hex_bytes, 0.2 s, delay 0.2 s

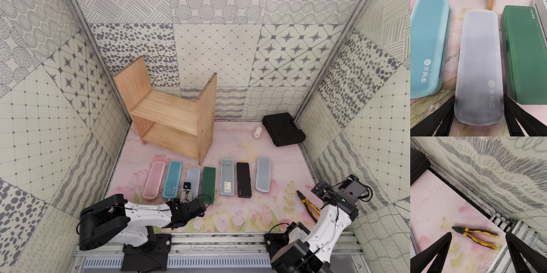R 547 746 276, 50 76 42, 64 0 -77, 92. L -74 877 296, 8 77 63, 100 -4 -8, 75. Camera 898, 0 78 63, 100 -1 0

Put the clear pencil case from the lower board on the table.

8008008008008008000007FA8017FF7FB80180C5CA
